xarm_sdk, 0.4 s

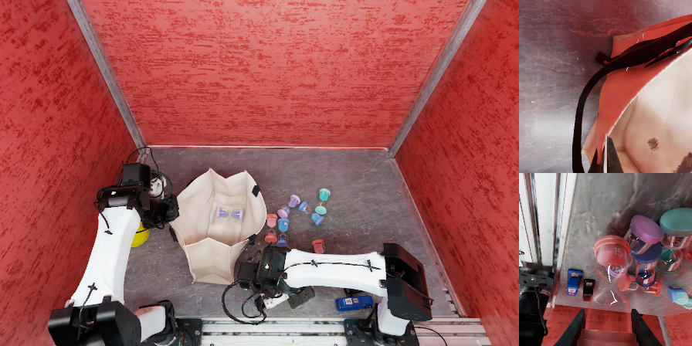R 101 -76 123, 19 -40 -90, 91 41 0, 42. L 278 294 206, 40 -24 -88, 20 -92 34, 2. Camera -120 58 888, 63 -2 -77, 0 -100 2
right.set_servo_cartesian([100.6, -75.8, 123.1, 179.8, 26.4, 114.4])
right.set_gripper_position(378)
left.set_servo_cartesian([277.8, 293.9, 206.0, 158.6, -18.9, 19.4])
left.set_gripper_position(20)

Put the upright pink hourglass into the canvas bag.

right.set_servo_cartesian([123.2, -65.4, 192.9, 168.1, 19.6, 113.1])
right.set_gripper_position(341)
left.set_servo_cartesian([277.6, 293.8, 206.0, 158.6, -18.8, 19.4])
left.set_gripper_position(0)
